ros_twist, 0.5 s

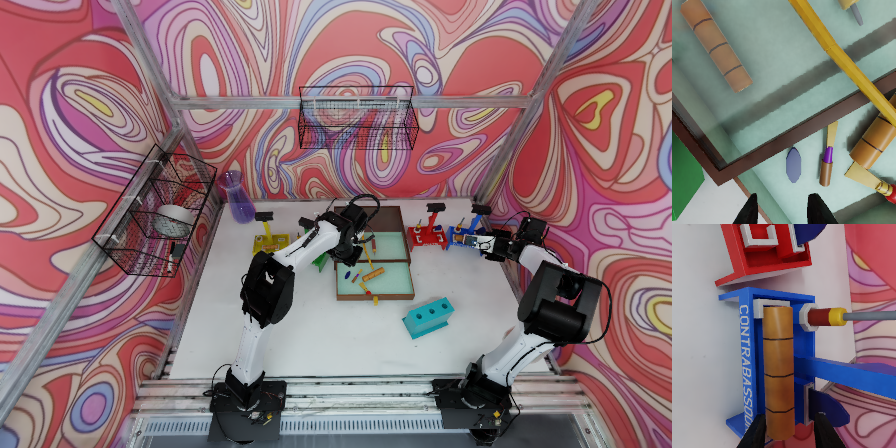R 444 -444 105, 73 19 -66, 69 -19 70, 28. L 374 25 96, 18 -12 -98, -51 -86 1, 26. Camera -122 58 885, 64 0 -77, -1 -100 -1

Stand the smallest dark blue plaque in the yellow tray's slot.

right_twist: {linear: {x: 0.000, y: 0.000, z: 0.000}, angular: {x: 0.00, y: 0.00, z: 0.00}}
right_gripper: {position: 0.028}
left_twist: {linear: {x: 0.000, y: -0.010, z: -0.014}, angular: {x: 0.06, y: 0.13, z: 0.01}}
left_gripper: {position: 0.026}
